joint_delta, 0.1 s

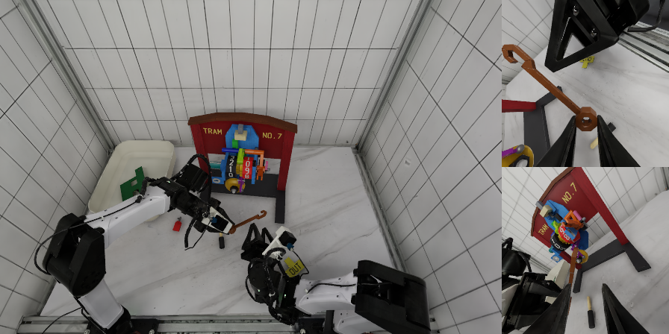R joints 72 77 19 50 67 51, 236 -88 169, 100 7 -6, 1 -74 -67, 41. L joints -32 100 75 -44 46 92, 259 5 144, -18 -74 -65, -78 51 -37, 27. Camera -120 -62 880, 64 0 -76, 0 -100 0

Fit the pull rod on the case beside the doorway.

R507547530535521516501 L502531525558540487473
